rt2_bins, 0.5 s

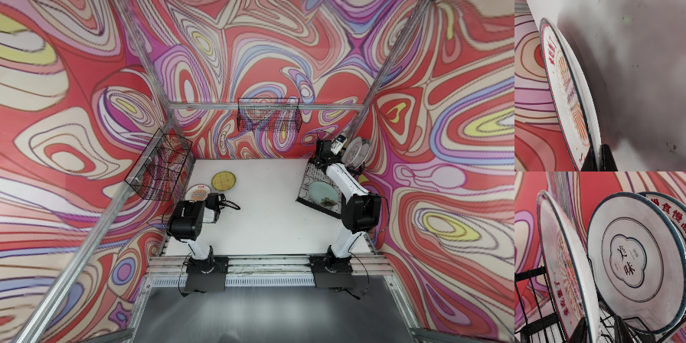R 491 -390 317, 55 -79 -26, -82 -58 3, 23. L 337 395 30, 60 59 -54, -41 -35 -84, 5. Camera -120 63 892, 64 -1 -77, 0 -100 0

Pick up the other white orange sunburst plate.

0 109 157 128 139 135 137 88 134 95 158 118 120 81 255
